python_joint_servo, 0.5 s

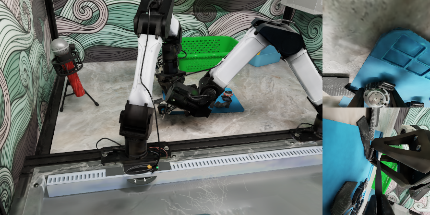R joints 77 130 77 -11 72 -42, 256 89 47, 96 -7 -28, 29 25 93, 8. L joints -26 123 90 -66 8 -48, 318 127 20, -20 -5 -98, 39 -92 -3, 36. Camera -662 364 557, 84 -17 -51, -18 -98 2
right.servo_j([1.338, 2.272, 1.341, -0.190, 1.250, -0.741])
right.gripper.move(0.008)
left.servo_j([-0.446, 2.145, 1.574, -1.152, 0.137, -0.845])
left.gripper.move(0.036)

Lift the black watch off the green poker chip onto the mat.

right.servo_j([1.333, 2.279, 1.363, -0.179, 1.242, -0.740])
right.gripper.move(0.000)
left.servo_j([-0.448, 2.143, 1.575, -1.141, 0.130, -0.853])
left.gripper.move(0.031)
